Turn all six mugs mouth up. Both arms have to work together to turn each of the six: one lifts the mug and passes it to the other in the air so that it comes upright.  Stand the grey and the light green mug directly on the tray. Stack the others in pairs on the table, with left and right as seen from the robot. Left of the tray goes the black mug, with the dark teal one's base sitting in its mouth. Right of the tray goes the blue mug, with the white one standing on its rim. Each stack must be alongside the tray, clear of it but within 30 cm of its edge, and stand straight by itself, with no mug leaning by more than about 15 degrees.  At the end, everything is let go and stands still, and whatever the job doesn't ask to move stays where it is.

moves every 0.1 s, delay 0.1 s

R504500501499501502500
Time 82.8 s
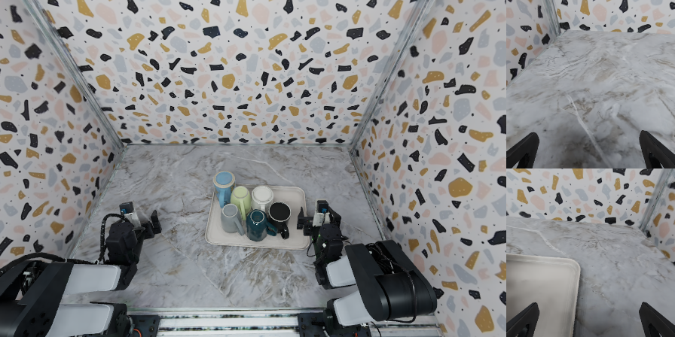C550 R564677354508523597599490494095 L407683350477536591597501524095

R508499503497502504500
R513498505494504507500
R513495509493504510500
R510496510489505514500
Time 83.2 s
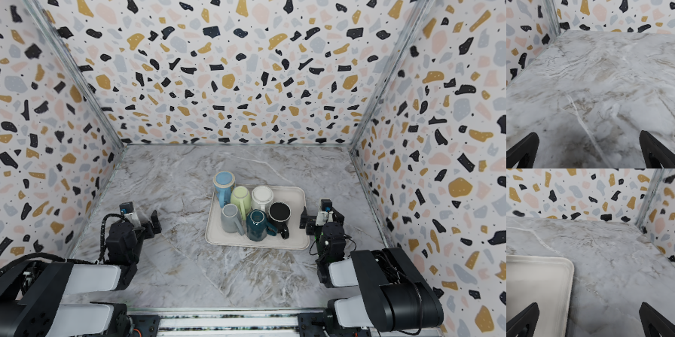C550 R568676355511525596599492491095 L407683350477536591597501524095

R507502509484505516500
R501504506480505518500
R496505503478505518500
R489506499475506518500
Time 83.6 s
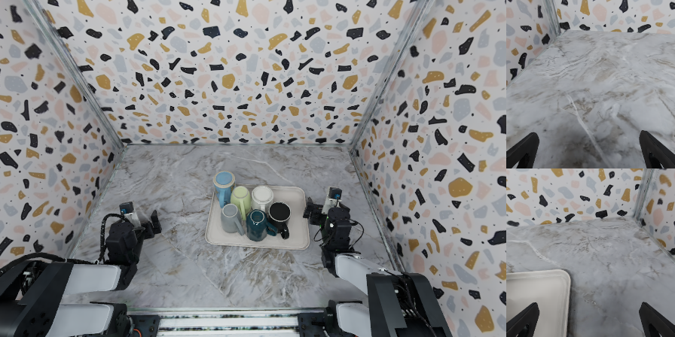C550 R571671359512535593599505486095 L407683350477536591597501524095

R484506496474506517500
R475503493472506515500
R471500489471506513500
R467498485470507510500
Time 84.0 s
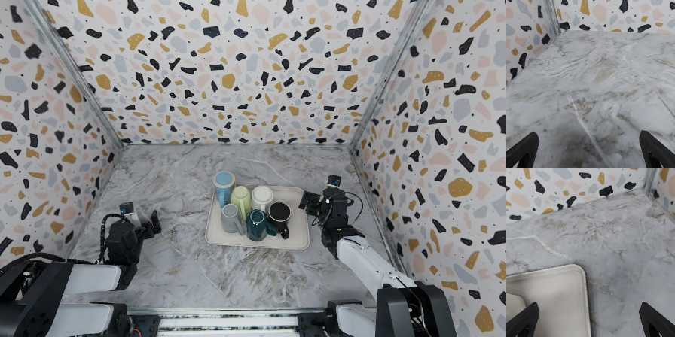C550 R564667362507554584597518481095 L407683350477536591597501524095

R467500482469508507500
R479508481474508503500
R480507478475508500500
R479504477476508497500
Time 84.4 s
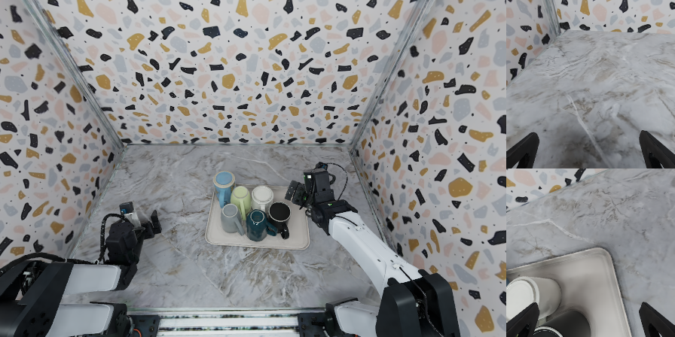C550 R552663361502572569595521475095 L407683350477536591597501524095

R477498482480506497500
R478494483481506496500
R484497480481507495500
R485497481482506494500
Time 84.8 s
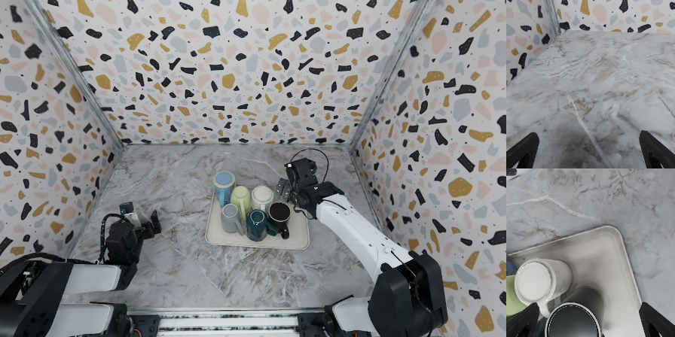C550 R542661358503583555594516470095 L407683350477536591597501524095

R489498482485505494500
R494498483486506494500
R497497486488506494500
R497497488489506494500
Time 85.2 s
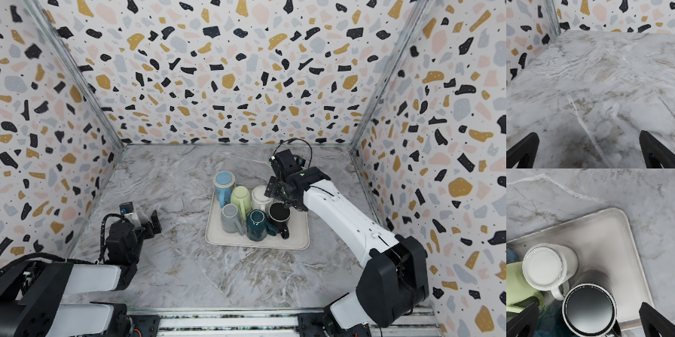C550 R536660355506590544593510466095 L407683350477536591597501524095

R498497489491505494500
R499498489491505494500
R499498490492504494500
R499497491492504494500
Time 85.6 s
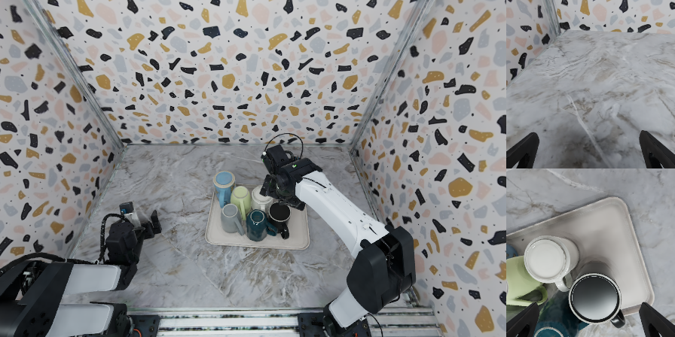C550 R533659354508593536592506462095 L407683350477536591597501524095

R500497492494504494500
R502498493495503495500
R505500493496502495500
R506500494497502495500
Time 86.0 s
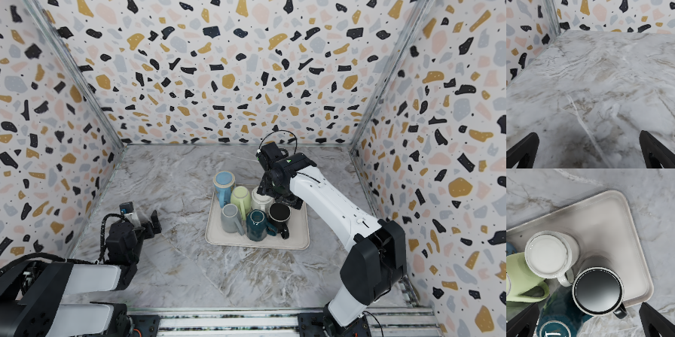C550 R531658353510594532592504461095 L407683350477536591597501524095

R505500496498501495500
R504499497499501496500
R503499498499501496500
R503499498
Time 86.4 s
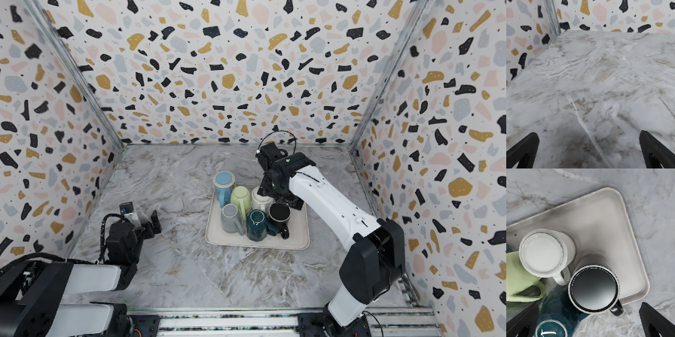C550 R532658352512595530591501460095 L407683350477536591597501524095

R502500499
hold
hold
hold
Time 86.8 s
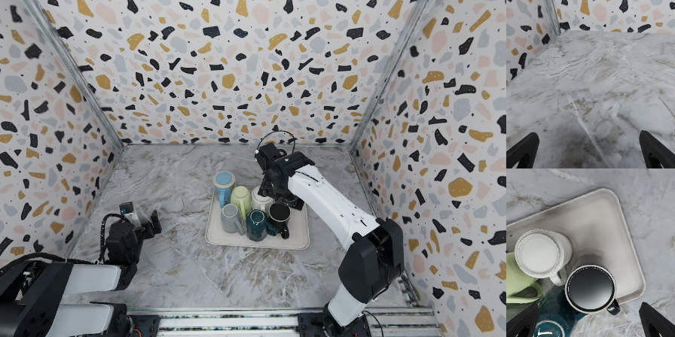C550 R533658352515594530591499459095 L407683350477536591597501524095

hold
R499503498496500503500
R498505495491500505500
R497510494487500506500
R497514493486500508500
R497517493486499508500
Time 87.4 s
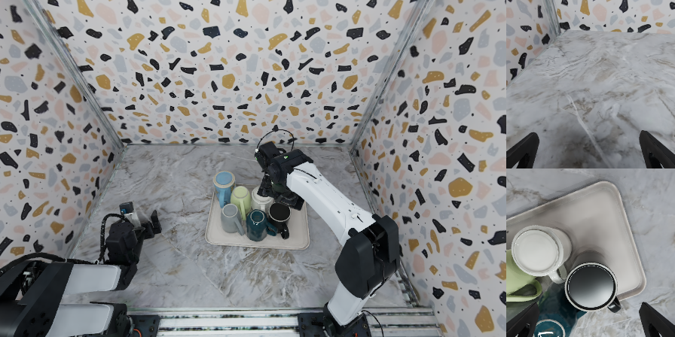C550 R532660352513596524591498458095 L407683350477536591597501524095

R497519492486498508500
R496519493488498507500
R495518495489498507500
R496512495492498506500
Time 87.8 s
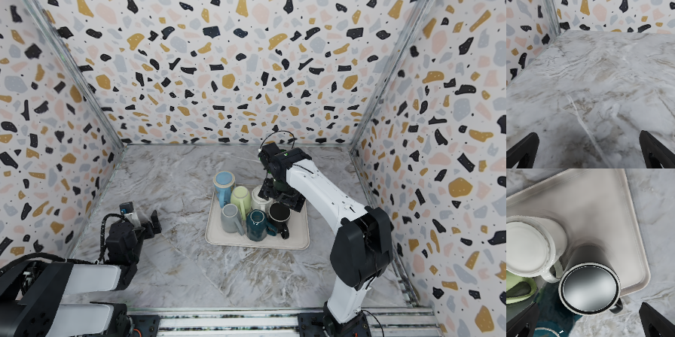C550 R532665351509599513591497458095 L407683350477536591597501524095

R497508495495498505500
R497504496496498504500
R498503496497498504500
R498503496497499503500
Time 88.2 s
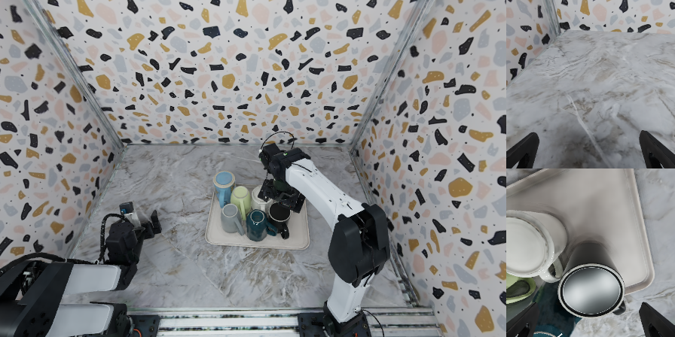C550 R532667350507599510591498458095 L407683350477536591597501524095

R499503496497499503500
R499508497498499502500
R500513497
R500517498
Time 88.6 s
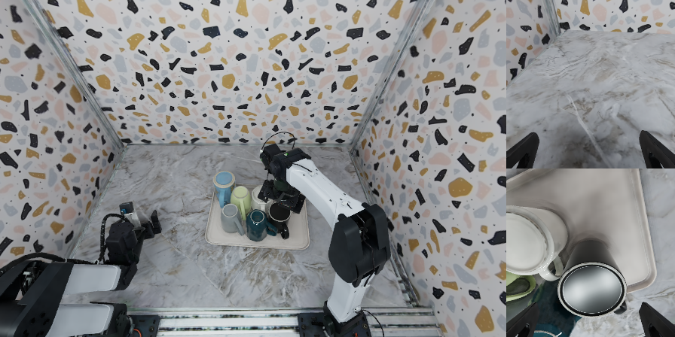C550 R532668350505600508591498459095 L407683350477536591597501524095

R499517501
R498517503
R497517505
R498517505503500502500
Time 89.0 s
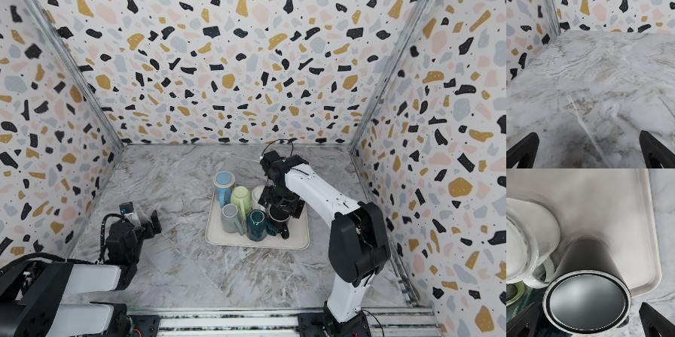C550 R532674348506600506591497459095 L407683350477536591597501524095

R498518505503500502500
R498513504
R497506505
R497501506
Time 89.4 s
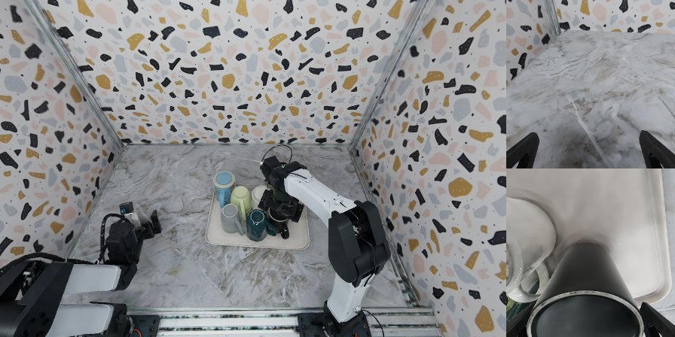C550 R532679348505600506591498459095 L407683350477536591597501524095

R498501504
R499501502 L503498499501501498500
L506497499502502496500
R500501501500500500460 L512494498502505493500
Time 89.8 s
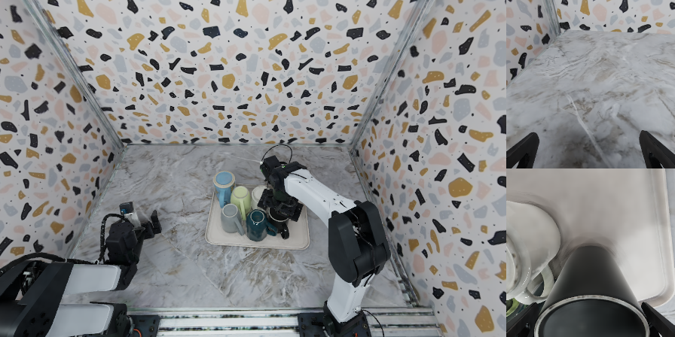C550 R531679349504600508591500459095 L407683350477536591597500524095

R500500500500500500460 L515491496503506491500
R500500500500500500460 L515491496503506492500
R499500500500500500460 L515495496501506492500
R499500500500500500460 L514499496499506493500
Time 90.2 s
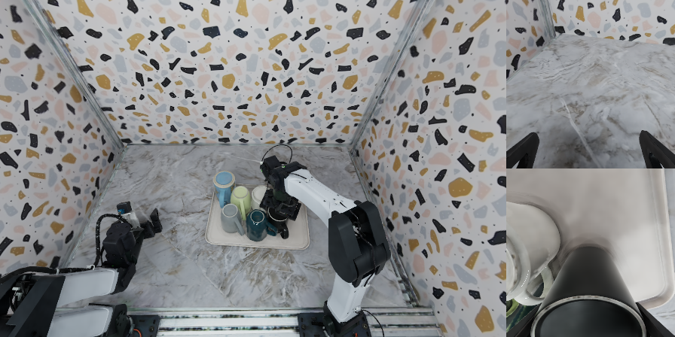C550 R532679349504600508591499459080 L410680349483533593598493521095

R500500500500500500460 L513499496499506494500
R500500500 L513497497499506494500
L513498497499506494500
L514497497500506494500
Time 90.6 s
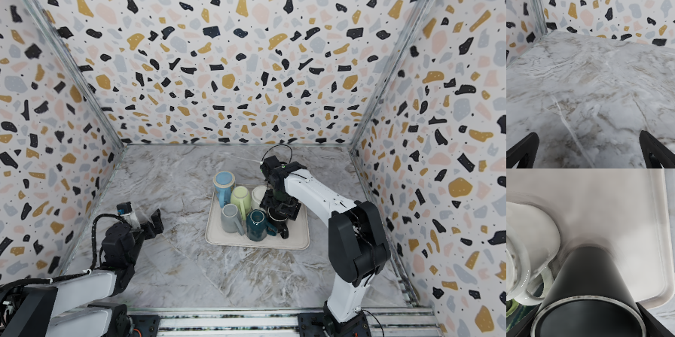C550 R532679349504600508591499459080 L413679348488535593598487517095

L511497498500505495500
L509497499500504497500
L506498499500502498500
L504497500
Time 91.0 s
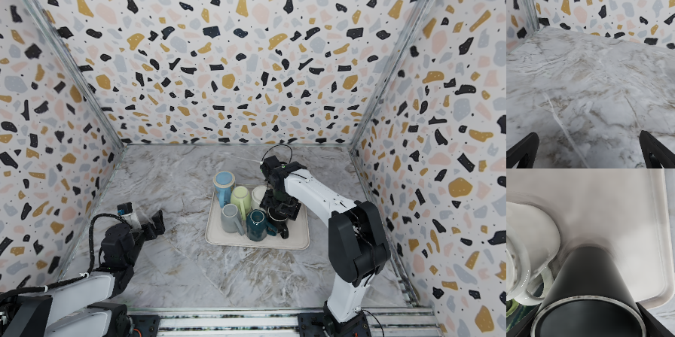C550 R532679349504600508591499459080 L415679348493536593598483514095

L503496501
L502495501
L502495501
L502496501
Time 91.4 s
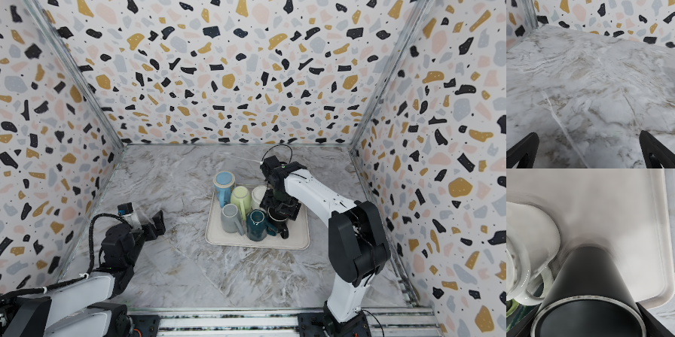C550 R532679349504600508591499459080 L415679348494536593598483514095

L502498501
L501499501
hold
hold
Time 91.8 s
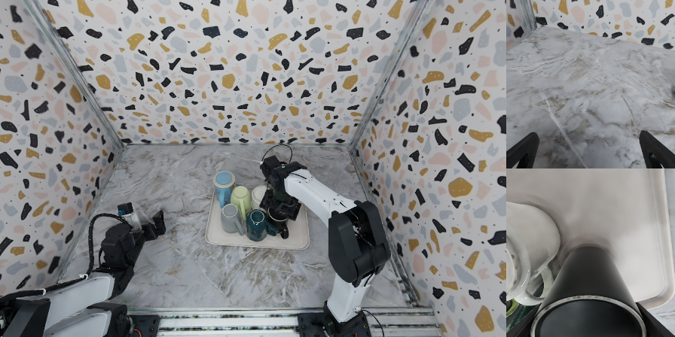C550 R532679349504600508591499459080 L416679348494536593598482513095

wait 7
R500494500 L510494499500504495500
R500487500 L519490497500508491500
R505475501501501503490 L526486495500511487500
R510463503503501505490 L530488492498513485500
R514452506508502510490 L531494490495513484500
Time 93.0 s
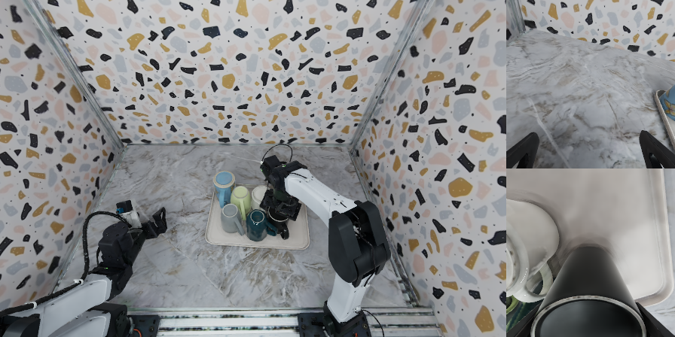C550 R532679349504600506591499459080 L421673348503532595596474505095

R516442508512503514490 L531497490493514484500
R510447506512501512490 L523501491493510488500
R504446505514500515490 L523500491494511488500
R499447506515500517490 L526498490494511487500
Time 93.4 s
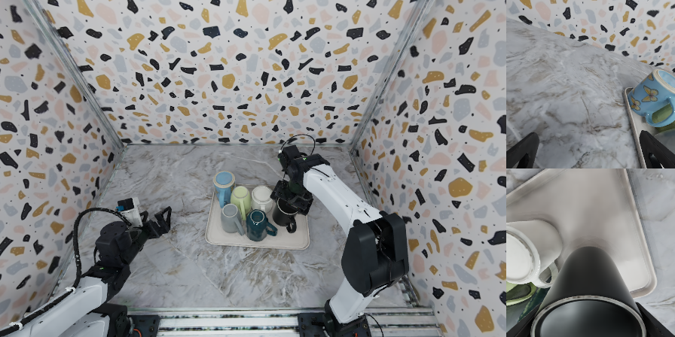C550 R538668350494599513588511454080 L428670346519532593592460495095

R493444505517500521490 L530493490495513485500
R491441506519500523490 L532489491496514484500
R484444507520499525490 L531488491496514484500
R478449506519499526490 L531488490496514484500
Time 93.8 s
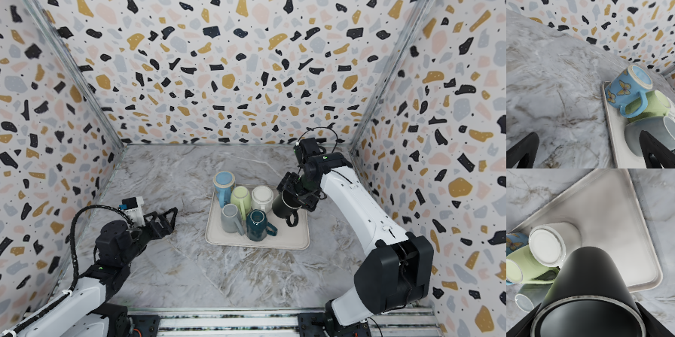C550 R539655350478595524583531453080 L436667344534531589584448486095

R473455506518498526490 L531487490496514483500
R470456506519498527490 L531486490496514483500
R468456507519497529490 L530485491497514483500
R467454508520497530490 L530483491498514483500
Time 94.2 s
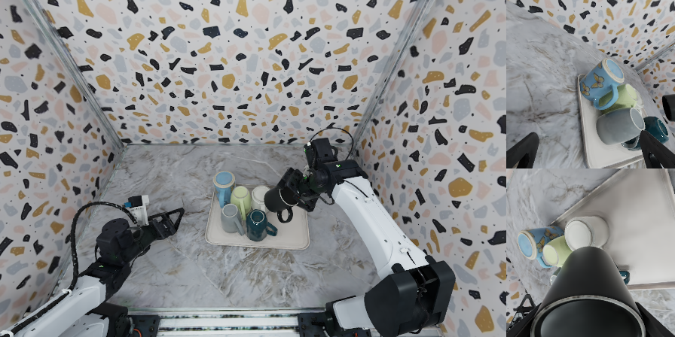C550 R533649349459585533574552457080 L445664342549528582572434479095

R465454509520496531490 L529482492499514483500
R463454509520495531490 L529480492499514482500
R462455508520493531490 L529478493500514482500
R462455507520491532490 L528476493500514482500
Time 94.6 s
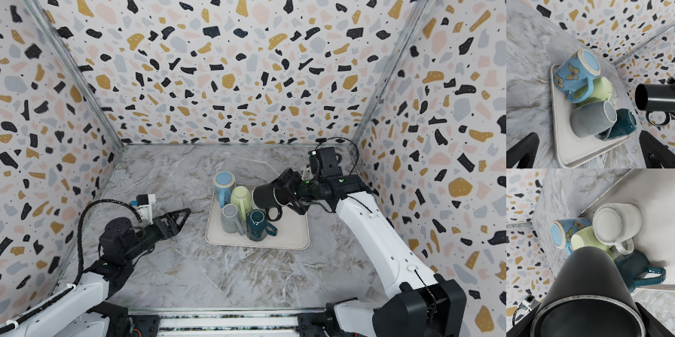C550 R527646349443572539561569461080 L452662340562523575560424474095

R460456505520489532490 L528475493501514483500
R460456503520487532490 L527474493501515483500
R460456501520485532490 L526474492501515483500
R461455499521484532490 L526475492501515483500
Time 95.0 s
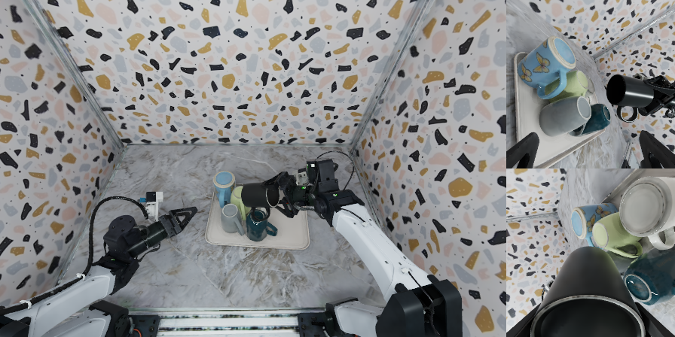C550 R519647349426555539544583466080 L460657339574514566543415470095

R464457498521482531490 L526475491501516484500
R466460497521481530490 L525474491501516484500
R471465497520480526490 L523474491501516485500
R475466495520481522490 L520476491501514487500
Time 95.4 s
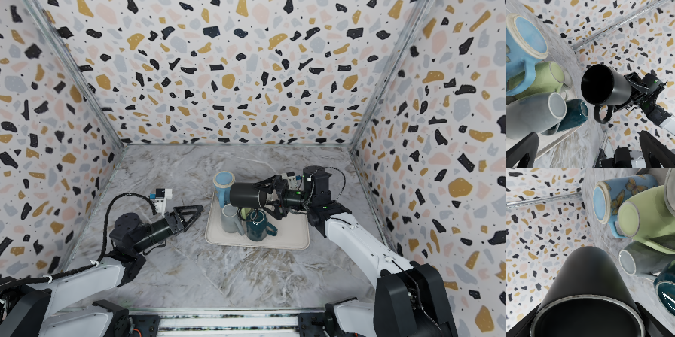C550 R510648348410530532522594474080 L469653337585502553523408468095

R480463493521483519490 L517479491500513489500
R485461493520487515490 L511484493501509493500
R488463492519488512490 L509488493500508495500
R490466493518489510490 L509491494500507496500
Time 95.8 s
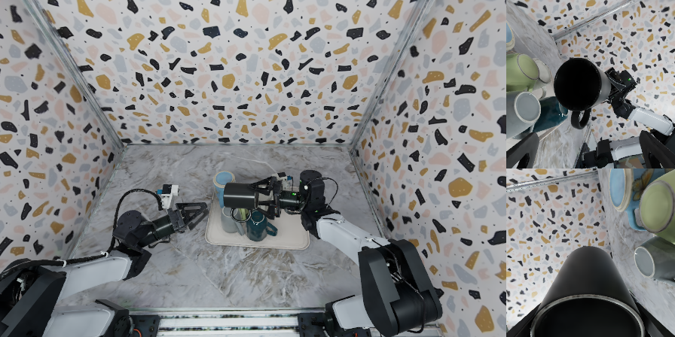C550 R505648348404517523512597480080 L473648336589495545511406467095

R491472493517489509490 L510493494499507496500
R491476493515489509490 L510494495499507497500
R491477493515489509490 L509494495499507497500
R492477492515490508490 L508494496499506497500
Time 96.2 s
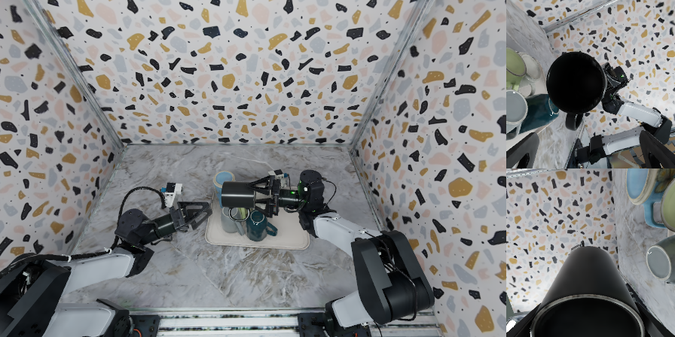C550 R503646347402509516506599486080 L476646335592491538505406467095

R494476493515492506490 L506496496499505498500
R495475493514494505490 L504498497499503499500
R496477494513496504490 L502499497
R496478496512497504490 L502500498
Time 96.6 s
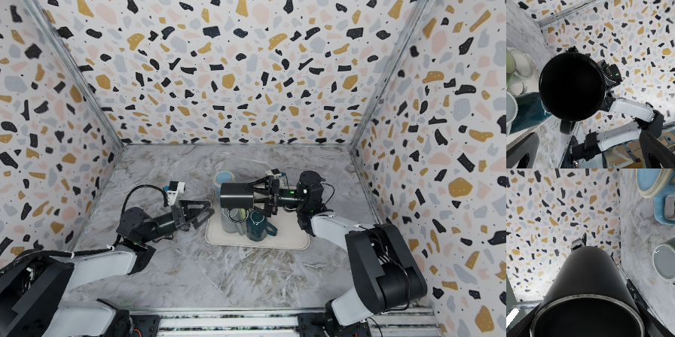C550 R502645347401505511504599489080 L477644335593490535502405468095

R497480497511497503490 L502500498
R497482497510498503490 L501500498
R498484499508499502490
R499486501507500502490
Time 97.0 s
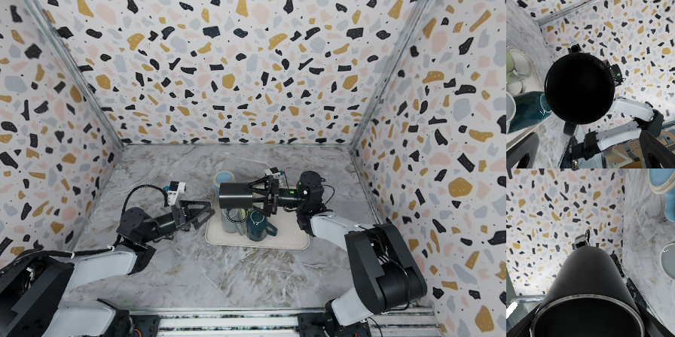C550 R502643345400503509502600494080 L478644334593490534501405469095

R500489502505500502490
R500491502503500501490
R501495501
R501498501
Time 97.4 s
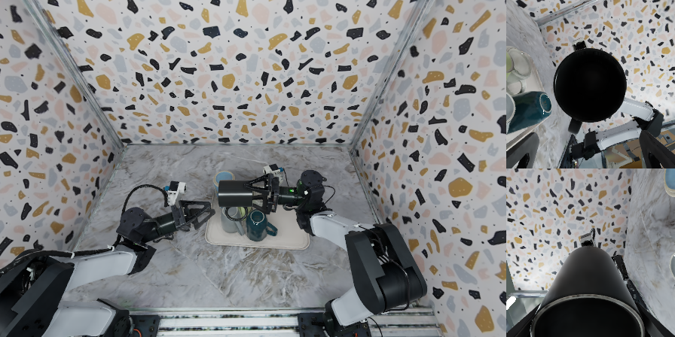C550 R501641345400501508501600499080 L478644334593490534501405468095

hold
hold
L509500501
L519499502
L526497507501499500500
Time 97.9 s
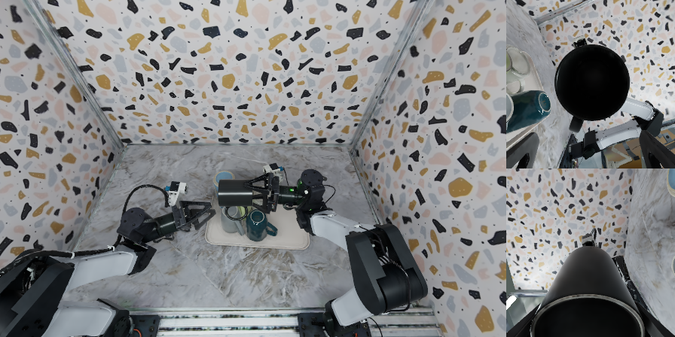C550 R501640345400501508501600499080 L479644333594490532500405468095

L527495515501496500500
L522494524501494501500
L518494530500494501500
L511494535499495502500
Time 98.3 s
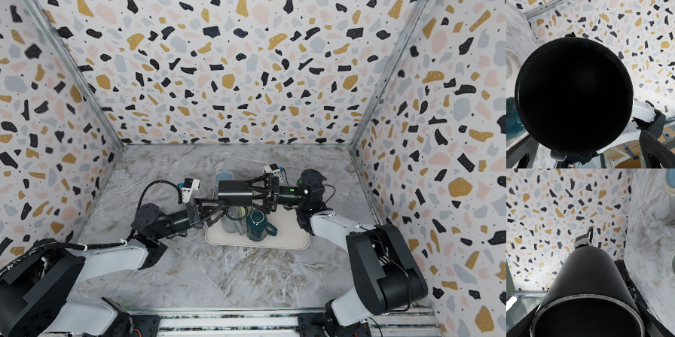C550 R501640345400501508501600498080 L489641335595488530498406466095

L507497536498496502500
L502500526498496502500
L499502517499497502500
L497504509499497502500
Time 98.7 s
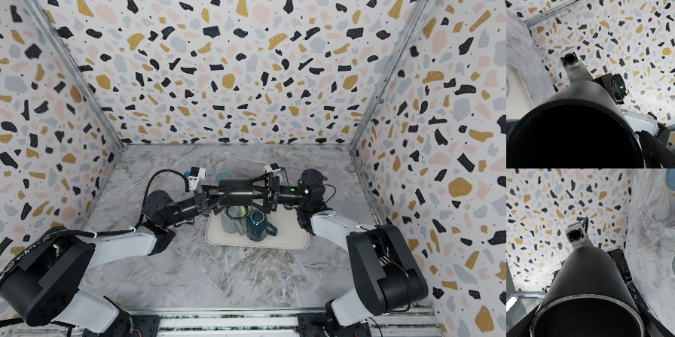C550 R501640346400501509501600499080 L492639343594488531499406466095

L497504508499498502500
L498504507499498502500
L498504507499498502500
L498504506499498501460
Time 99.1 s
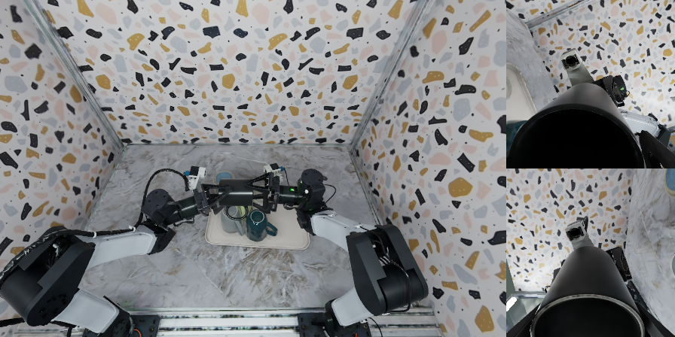C550 R501640346400501509501600499080 L492639344594488532500406467095

L499504504499498501460
R500502500 L499500502500499500460
R500502500 L499500502500499500460
R500502500 L499500502500499500460
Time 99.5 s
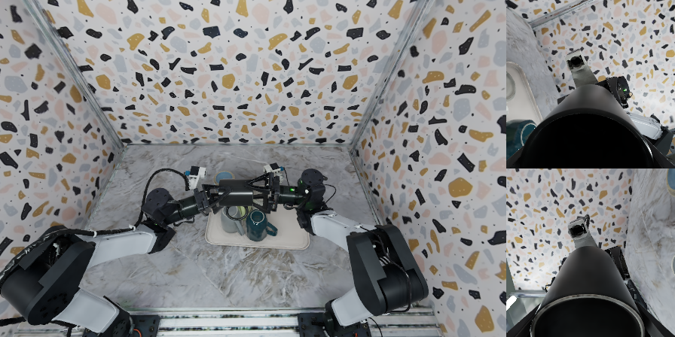C550 R501640346400501508501600499080 L492640345594490533501405468080

R500502500500501500515 L499500502
R500502500500501500515 L499500502
R499502500500500500513 L499500502
R500503500 L499495500
